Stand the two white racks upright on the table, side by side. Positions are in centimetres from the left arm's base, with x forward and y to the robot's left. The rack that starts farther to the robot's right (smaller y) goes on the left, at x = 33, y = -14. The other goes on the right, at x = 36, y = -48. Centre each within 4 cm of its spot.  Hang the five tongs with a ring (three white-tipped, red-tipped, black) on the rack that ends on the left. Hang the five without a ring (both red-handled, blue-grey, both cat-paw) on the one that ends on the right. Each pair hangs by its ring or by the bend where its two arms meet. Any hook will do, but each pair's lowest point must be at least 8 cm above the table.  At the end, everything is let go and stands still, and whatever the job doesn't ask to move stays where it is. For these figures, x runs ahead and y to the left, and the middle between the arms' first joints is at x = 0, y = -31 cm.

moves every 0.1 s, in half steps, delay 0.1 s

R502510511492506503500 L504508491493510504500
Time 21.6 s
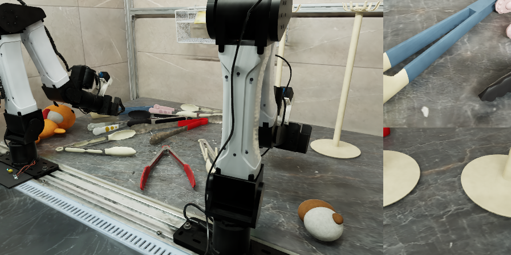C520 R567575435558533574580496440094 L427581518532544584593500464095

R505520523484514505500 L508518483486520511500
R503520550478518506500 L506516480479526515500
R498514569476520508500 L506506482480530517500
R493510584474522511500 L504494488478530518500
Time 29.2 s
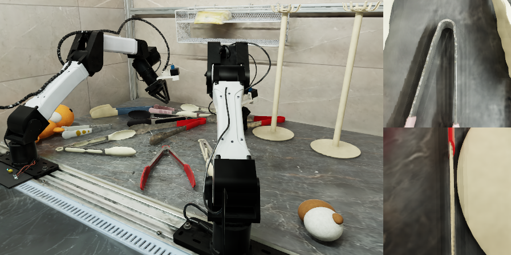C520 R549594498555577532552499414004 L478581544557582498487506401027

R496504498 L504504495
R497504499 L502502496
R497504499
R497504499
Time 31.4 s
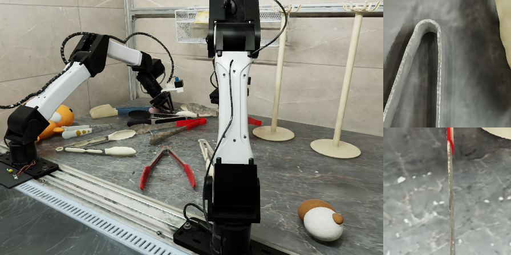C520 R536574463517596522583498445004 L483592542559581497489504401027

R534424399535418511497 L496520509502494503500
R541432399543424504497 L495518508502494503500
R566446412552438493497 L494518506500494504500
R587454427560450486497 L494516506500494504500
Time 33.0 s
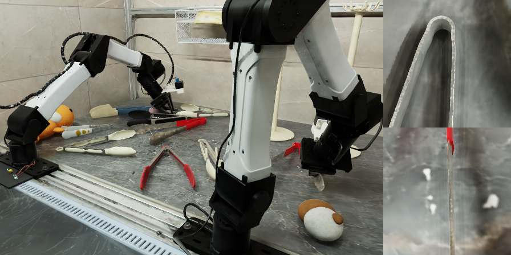C520 R576592412502581559598510483004 L483594543559581499491505401027

R528496523514494477497 L499508498
R521498515510494482497 L499508498
R518492510507496484497 L499506498
R517490508505496485497 L497506499
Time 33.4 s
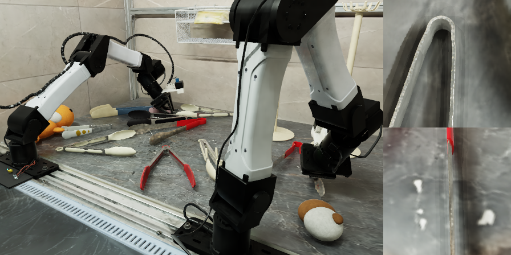C520 R577594413503578562599508485004 L483594543559581499491505401027

R516488507505496485497 L499506498
R515488505502496485497 L499506498
R515486505502496485497 L499506498
R515486505502498485497 L497506499
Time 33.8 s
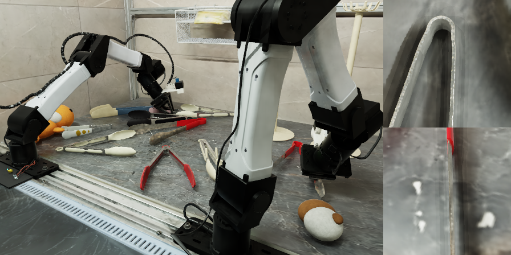C520 R577594413503578562599508485004 L483594543559581499491505401027

R515486505503498486497 L497506499
R515486505503498489497 L499506498
R514486503503500489497 L499506498
R512486504502500492497 L497506499
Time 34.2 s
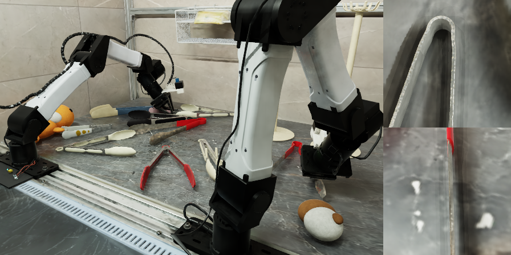C520 R578594413505578562599505487004 L483594543559581499491505401027

R510486505503500493497 L497506499
R506488506 L497506499
R504488507 L499506498
R504488507 L499506498
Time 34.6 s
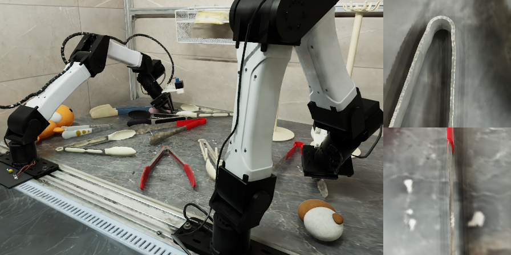C520 R578594413507578562599502486004 L483594543559581499491505401027

R503490508 L499506498
R501492506 L497506499
R501494506 L499506498
R501494506 L499506498
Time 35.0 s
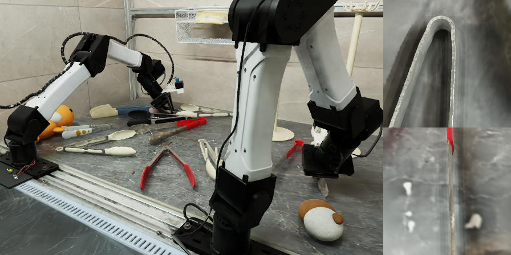C520 R579593413507578562599502486004 L483594543559581499491505401027

R500496504 L499506498
R500496504 L497506499
R500496504 L499506498
R502498503 L499506498
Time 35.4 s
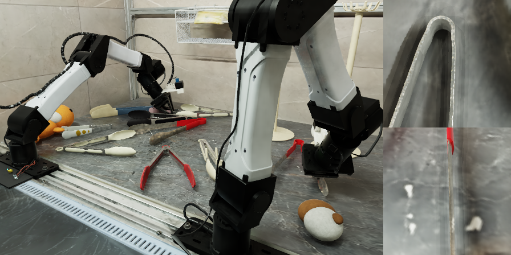C520 R578593414507577563599502487004 L483594543559581499491505401027

R501498502 L499506498
L499506498
L499506498
L497506499
L499502498500500500486
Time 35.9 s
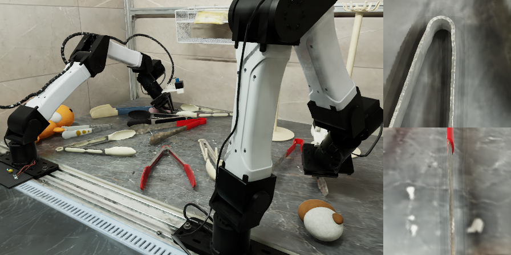C520 R579593414507577563599502487004 L483594543559581499491505401027

L499500498500500500486
L497500499500500500480
L496500500498498501487
L496500500
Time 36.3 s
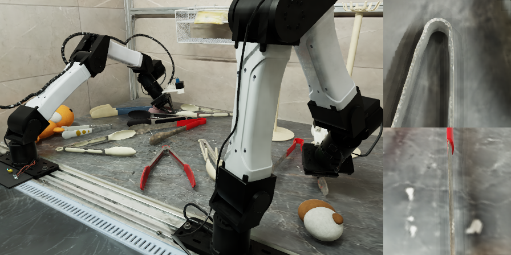C520 R579593414507577563599502487004 L483594542559581499490505401005

L496500500
L496500500
L496500500
L496500500
L496500500
hold
R500500500500500500531 L501478502503500498497
R500500500500500500530 L503458505507500496497
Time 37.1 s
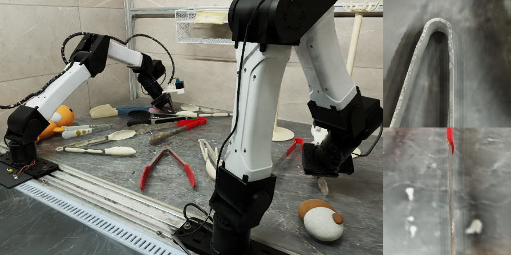C520 R579592414507577564599502487013 L483594542559581499490505401005

R500500500498502501521 L505424509514500492497
R497506495 L507390512519500488497
R496508493 L507342515527500483497
R497508492 L509296515535500476497
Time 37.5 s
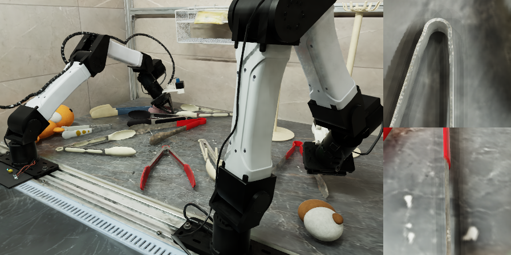C520 R579592415507576565599501487034 L482593543556583501491507401005

R491492489494502506500 L521248508541496468497
R486476485492502510500 L531220500547494462497
R495442489491506505500 L554236462540486459497
R506418494493512500500 L577266427532480457497
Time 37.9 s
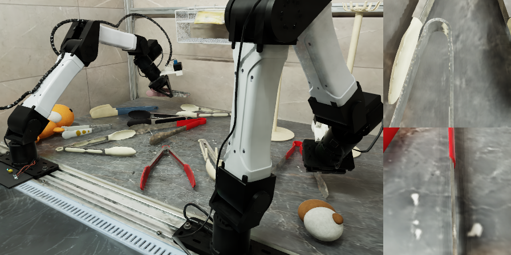C520 R579587414507577564599502487034 L483567543561577516498522403005

R523392511498524482500 L598302392523478453497
R534378524504538469500 L605314385522476449497
R530368540519548462500 L603312394523474439497
R535358549532556457500 L599298406525472430497
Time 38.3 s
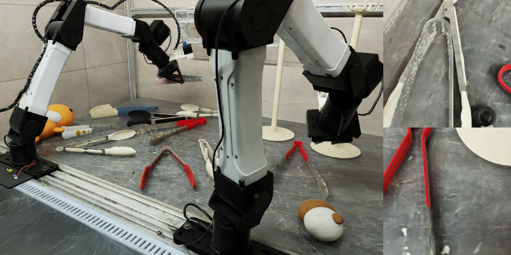C520 R582566419526571566596488475034 L497555521566571525508526404005

R541352550545562458500 L598284411527472422497
R539350548552564463500 L596274412526472416497
R538358542555560471500 L595274406521474412497
R539358540554556474500 L591276399519476408497
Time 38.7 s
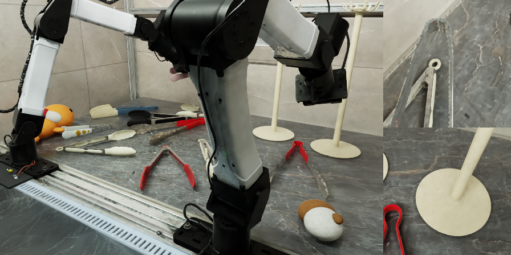C520 R583544428553548570584478451034 L514542504576553538526529408005

R541360536552552475500 L582280397516478408497
R541358536551546476500 L575282397513480407497
R536380532544540480500 L565282403513482407497
R533404527537534484500 L556290409511482411497
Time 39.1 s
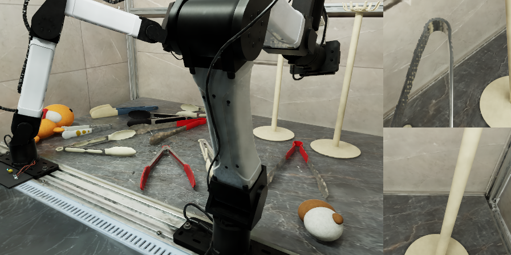C520 R586525436570526567572483432034 L530527484584528546540524412005

R524432523528526488500 L553310418509484417497
R517448520521520489500 L549322423507488420497
R513466513516514492500 L549338442506492426497
R511476507510512494500 L549350458505496431497
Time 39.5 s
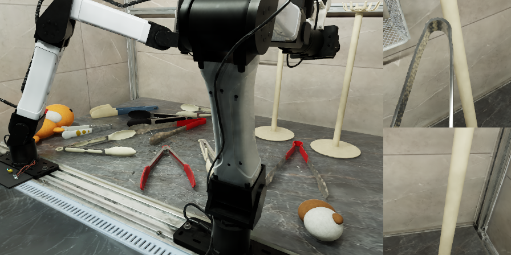C520 R587518439576516563565487426034 L542518470586507551550517415005

R512484504509510495500 L546370490505502443497
R509486506507508496500 L539392514505506455497
R507488507507506496500 L525402529506508464497
R507490507505504497500 L517402534507508465497
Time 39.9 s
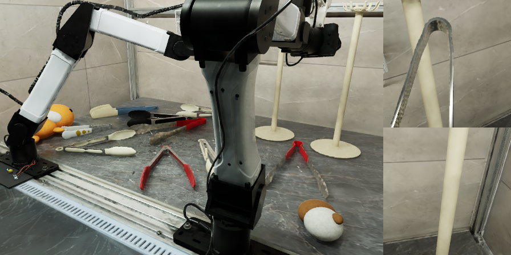C520 R588517439577515562564487424034 L553517470585497553553512416005

R506492506505504497500 L507398526506508468497
R504492502 L502396515506510468497
R503494501 L494394499507510470497
L490394492507512470497
